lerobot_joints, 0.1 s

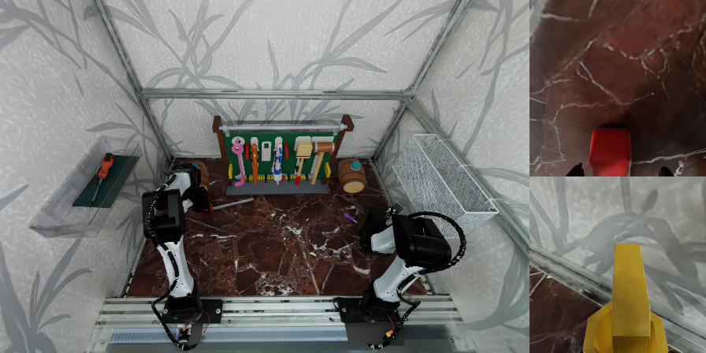R joints -10 102 22 58 46 17, 326 -481 71, 51 -81 -27, -85 -53 0, 32. L joints 8 120 88 -54 15 -99, 407 317 28, 7 -25 -97, 96 29 0, 43. Camera -116 67 883, 64 -1 -77, -1 -100 1
{"right_j1.pos": -10.2, "right_j2.pos": 102.2, "right_j3.pos": 21.8, "right_j4.pos": 58.1, "right_j5.pos": 46.1, "right_j6.pos": 16.7, "right_grip.pos": 34, "left_j1.pos": 8.5, "left_j2.pos": 120.5, "left_j3.pos": 88.3, "left_j4.pos": -54.3, "left_j5.pos": 15.0, "left_j6.pos": -99.3, "left_grip.pos": 46}

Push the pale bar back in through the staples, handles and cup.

{"right_j1.pos": -10.2, "right_j2.pos": 102.2, "right_j3.pos": 21.8, "right_j4.pos": 58.1, "right_j5.pos": 46.1, "right_j6.pos": 16.7, "right_grip.pos": 0, "left_j1.pos": 7.5, "left_j2.pos": 120.8, "left_j3.pos": 85.8, "left_j4.pos": -51.4, "left_j5.pos": 14.9, "left_j6.pos": -100.2, "left_grip.pos": 39}
